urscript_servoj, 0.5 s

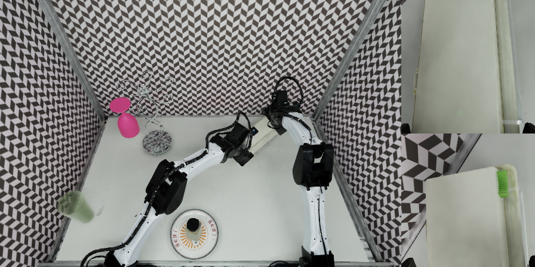R joints 2 142 130 -41 12 56, 623 -312 97, 58 -19 -80, -73 -57 -39, 93. L joints -45 141 124 -32 -8 12, 466 -127 89, 54 -36 -76, -74 -63 -23, 94. Camera -103 34 888, 64 1 -77, 0 -100 -1
servoj([0.0395, 2.4812, 2.2664, -0.7093, 0.2048, 0.9814]) # right
rq_move(3) # right
servoj([-0.7816, 2.4635, 2.1566, -0.5500, -0.1317, 0.2085]) # left
rq_move(0) # left

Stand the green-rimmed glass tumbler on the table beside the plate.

servoj([0.0274, 2.1737, 1.9811, -0.5963, 0.1424, 0.7271]) # right
rq_move(0) # right
servoj([-0.7581, 2.1630, 1.9453, -0.5840, -0.1157, 0.2212]) # left
